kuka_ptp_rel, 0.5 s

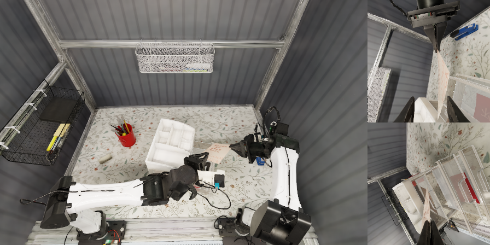R joints -24 71 67 -71 -54 34, 263 -269 247, 46 69 -56, -54 -29 -79, 0. L joints -80 91 72 2 -36 55, 185 -145 292, 72 -65 -26, -45 -15 -88, 43. Camera -118 -56 886, 63 -1 -77, -2 -100 -1

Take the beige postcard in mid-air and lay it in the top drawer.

R: PTP_REL {A1 -0.07, A2 0.03, A3 0.07, A4 -0.08, A5 -0.01, A6 -0.11}
R: GRIP(0.0)
L: PTP_REL {A1 1.74, A2 3.86, A3 2.60, A4 1.31, A5 0.46, A6 -0.36}
L: GRIP(0.0)
